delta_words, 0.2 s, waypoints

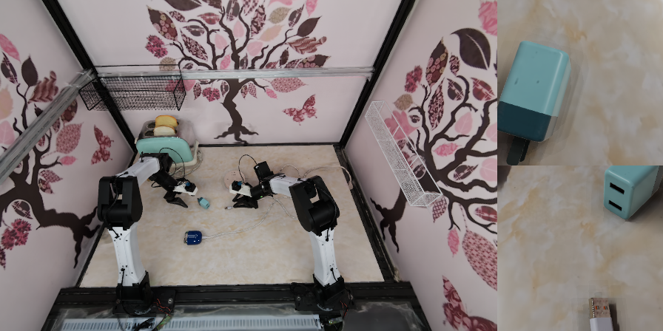R -65 815 473, -83 54 -13, -12 5 99, 23. L -272 815 490, 53 83 -17, -32 1 -95, 56. Camera 869, -1 77 64, 100 1 0

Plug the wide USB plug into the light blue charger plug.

R right 16 down 11 away 6 tipnear 5 ccw 4 open 1 L right 6 up 9 away 22 cw 4 tipright 1 close 1
